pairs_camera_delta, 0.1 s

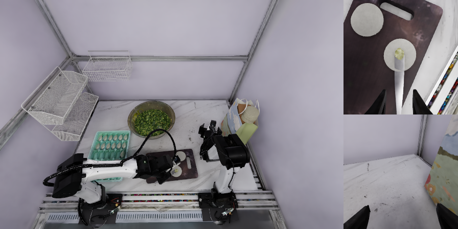R 262 83 959, 32 -59 74, 95 23 -22, 93. L -24 316 779, 38 41 83, 49 67 -56, 32. Camera 876, 0 -64 -77

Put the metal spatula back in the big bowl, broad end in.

R: rotation rx=+0.1 ry=+0.0 rz=+0.1 | L: position x=+2 y=+11 z=+17 grip=+1
